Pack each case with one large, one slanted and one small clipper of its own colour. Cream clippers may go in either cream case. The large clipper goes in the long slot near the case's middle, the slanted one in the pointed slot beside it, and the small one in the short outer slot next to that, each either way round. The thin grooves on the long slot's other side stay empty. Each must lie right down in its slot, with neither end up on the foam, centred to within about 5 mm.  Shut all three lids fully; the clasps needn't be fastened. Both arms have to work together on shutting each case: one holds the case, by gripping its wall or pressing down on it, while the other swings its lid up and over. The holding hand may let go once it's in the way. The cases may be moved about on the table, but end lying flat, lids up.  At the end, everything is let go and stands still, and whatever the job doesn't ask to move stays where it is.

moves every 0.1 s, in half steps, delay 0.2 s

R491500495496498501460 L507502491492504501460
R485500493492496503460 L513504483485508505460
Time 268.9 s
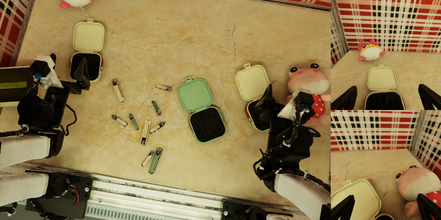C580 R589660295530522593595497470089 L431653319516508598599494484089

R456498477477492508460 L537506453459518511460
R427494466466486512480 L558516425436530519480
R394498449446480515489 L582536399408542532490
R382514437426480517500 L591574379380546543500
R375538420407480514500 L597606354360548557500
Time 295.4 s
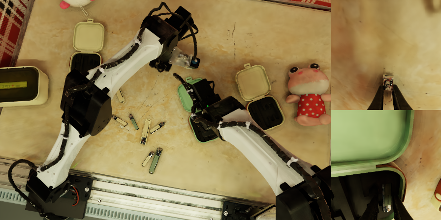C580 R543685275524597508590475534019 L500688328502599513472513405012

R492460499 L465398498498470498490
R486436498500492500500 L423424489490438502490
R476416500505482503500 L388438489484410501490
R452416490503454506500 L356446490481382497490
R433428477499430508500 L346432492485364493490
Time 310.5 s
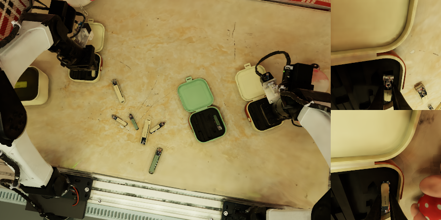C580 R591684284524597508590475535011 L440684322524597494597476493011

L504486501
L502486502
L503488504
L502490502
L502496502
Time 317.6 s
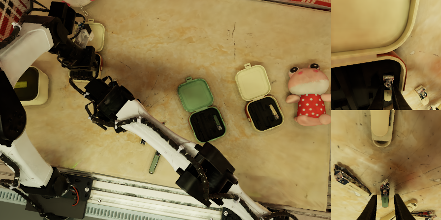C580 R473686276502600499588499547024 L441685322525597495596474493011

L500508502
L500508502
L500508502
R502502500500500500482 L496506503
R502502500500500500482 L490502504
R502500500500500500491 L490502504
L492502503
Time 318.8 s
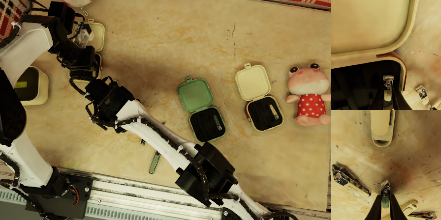C580 R473686276502600499588499547011 L441685322526596495596473492011

L502510502
L502510502
L500510502
L496510503
L496510503
L496510503
L498510502
L498510502
L496510503
L496510503
L496510503
L498510502
L496510503
L496510503
R498488500 L496502503
R498478500 L498494502
R500446502 L496482503
R502416502 L496470503
R515408504504502501490 L496470503
R535418502504504499490 L499470504
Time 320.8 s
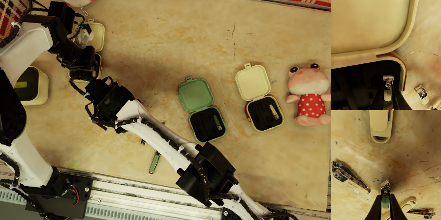C580 R474684276502600498588499547011 L441685322526596495596473492011

R578440495505506493490 L503472504
R608446502509508492490 L505472503
R632446510517508491490 L505474505
R632448524523508494490 L507478503
R633458530527506493490 L507480503
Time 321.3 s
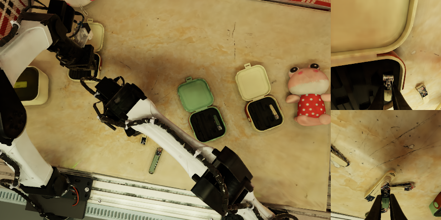C580 R488678271510599494589494545011 L440684322524597494597475493011

R635464530527506493490 L507480503
R637470529527504491490 L507480505
R637470529525504490490 L507480505
R619470532525502490490 L507480505
R605474531523502490490 L505484503
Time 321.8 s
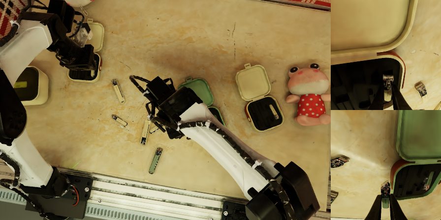C580 R520675270519598497591484537011 L440684322524597494597475493011

R572492530521498492490 L503486504
R547508526519498495490 L502490502
R519518527516496497490 L502496500
R503520530516496499490
R495506531516496501490
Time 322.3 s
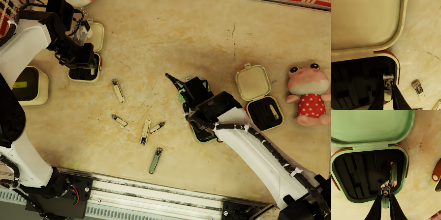C580 R539678270525597501591476533011 L440681322524597496597475493011

R495498529514498502490
R496492525512498500490
R498488523510500500490
R497488521508500499490
R499488518508500499490
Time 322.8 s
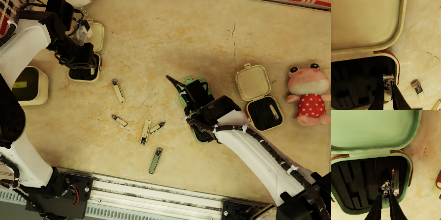C580 R539681271524597504591476534011 L440681323524597496597475493011

R499488516508500499490
R497488517508500499490
R496488515
R496490511
R497494505
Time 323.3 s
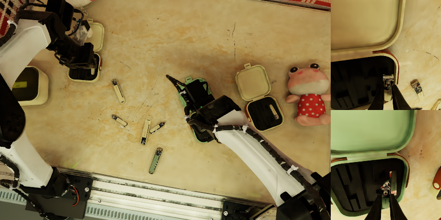C580 R539680272525597506591474534011 L440681322525597496597475493011

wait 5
R500506500500500502490 L496506501
R500514500498498502490 L492512501
R500520500 L492518501
R499526496 L492520503
R501528494 L495520505
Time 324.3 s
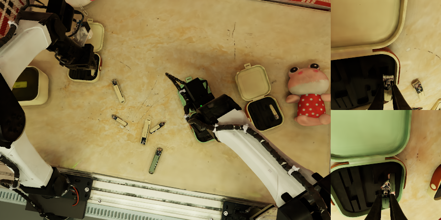C580 R539679274525596508591474533011 L440682322525597495597475493011

R504530489 L495518507
R504528487494498499490 L495518505
R506526485491498497490 L495516505
R506524485491498497490 L496516503
R506524485491498497490 L496514503
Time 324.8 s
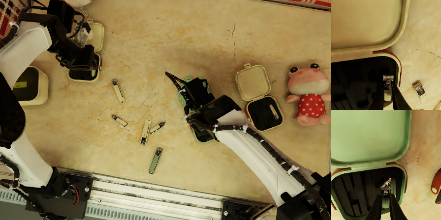C580 R538680276524597511591474533011 L440683322525597496596475493011

R506524485491498497490 L496514503
R504522485491498497490 L496514501
R502516489 L496514501
R499506494 L496514499
L498512498
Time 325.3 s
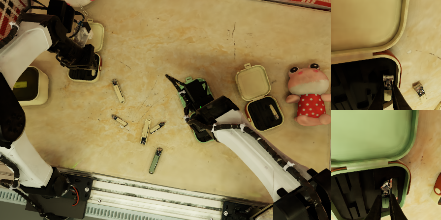C580 R539683274525596508590474534011 L440683322525597496596475492011

L498506498
L498504500
hold
hold
hold
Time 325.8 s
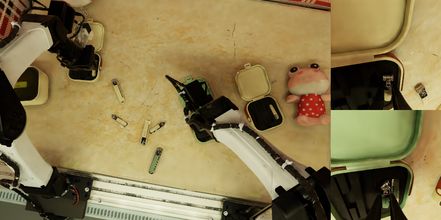C580 R539683274525597507590474534011 L440684322525597496596475492011

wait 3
R494500501 L496502501
R490500500 L492502501
R490502500 L490502502
R490502500 L490502502
R492504501 L492500501
R496506503 L490502502
R499508504 L492502501
R500508502 L492504501
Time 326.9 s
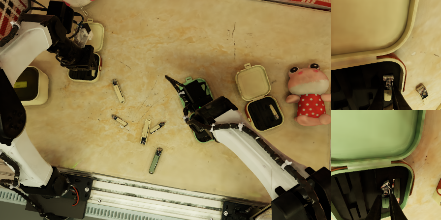C580 R539683274525597507590474535011 L440685322526596495596473492011

R502508502 L494506501
R502508502 L498506500
R500506500 L500508500
R500504500 L500510500
R500506500 L500510500
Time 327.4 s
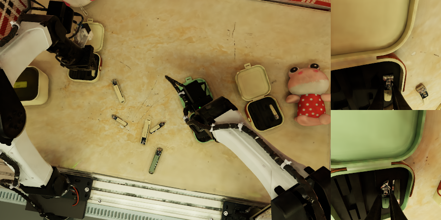C580 R538684274525597508590474534011 L440685322526596495596473492011

R500506500 L498508500
R500504500 L498508500
L498510500
L498508500
L498508500
L498508500
L498508500
L498508500
L498508500
L498508500
L498508500
L498508500
R500500500502500500514 L498504500
R500500502502500500506 L496502501
R498494500 L492502503
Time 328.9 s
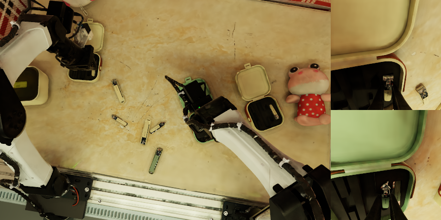C580 R538684274525597507590474535011 L440685322527596495596473492011

R498488498 L486502502
R496474499 L488504502
R494462499 L492504501
R484438501500488502500 L492506501
R474418500501476506500 L492506501
